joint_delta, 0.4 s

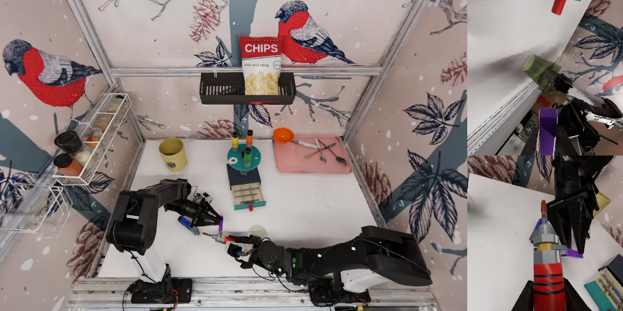R joints 80 83 25 36 20 -20, 127 67 124, 49 80 -34, 84 -33 43, 26. L joints -8 99 53 -61 70 -8, 210 117 112, -24 -91 -35, 37 -42 83, 15. Camera -131 57 885, 65 0 -76, 0 -100 0

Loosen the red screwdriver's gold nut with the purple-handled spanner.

R501500501501498498474 L509546539502501510485
